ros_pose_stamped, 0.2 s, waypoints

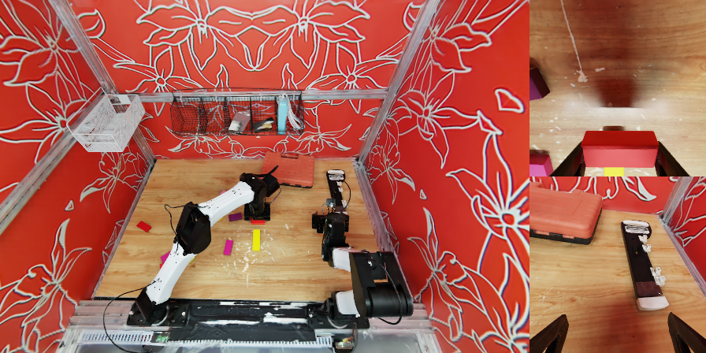R 353 -324 86, 88 -17 -44, -11 -98 15, 93. L 343 -28 54, 0 0 -100, 1 -100 0, 58. Camera -121 -82 899, 64 3 -77, 1 -100 -2
right_pose: {position: {x: 0.3529, y: -0.3236, z: 0.0858}, orientation: {x: 0.848, y: -0.009, z: 0.521, w: 0.092}}
right_gripper: {position: 0.0927}
left_pose: {position: {x: 0.3430, y: -0.0277, z: 0.0537}, orientation: {x: -1.000, y: -0.005, z: -0.002, w: 0.001}}
left_gripper: {position: 0.0579}

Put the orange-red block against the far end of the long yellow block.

right_pose: {position: {x: 0.3530, y: -0.3237, z: 0.0859}, orientation: {x: 0.848, y: -0.009, z: 0.522, w: 0.092}}
left_pose: {position: {x: 0.3400, y: -0.0291, z: 0.0479}, orientation: {x: -1.000, y: 0.001, z: 0.003, w: -0.002}}
left_gripper: {position: 0.0446}
